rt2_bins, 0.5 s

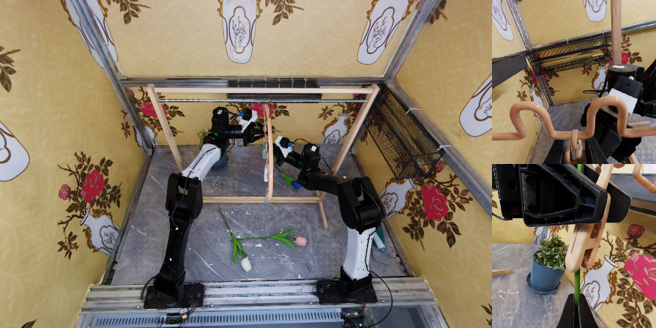R 507 -54 249, 58 81 7, 75 -57 33, 4. L 505 -34 332, 0 -100 0, -98 0 -20, 20. Camera -129 62 894, 64 -2 -77, -2 -100 1

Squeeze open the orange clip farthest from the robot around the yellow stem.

0 122 128 130 129 158 128 255 133 128 127 128 126 129 87
